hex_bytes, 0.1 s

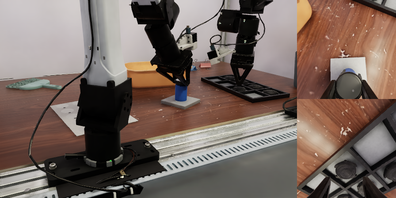R 301 223 873, -3 100 3, 36 -2 93, 50. L 92 195 760, 39 83 41, 73 -1 -68, 38. Camera 266, 0 32 95, 100 0 0

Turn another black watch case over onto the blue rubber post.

7EF7FC8378067FC8077BE8787E37A381D862829A9D
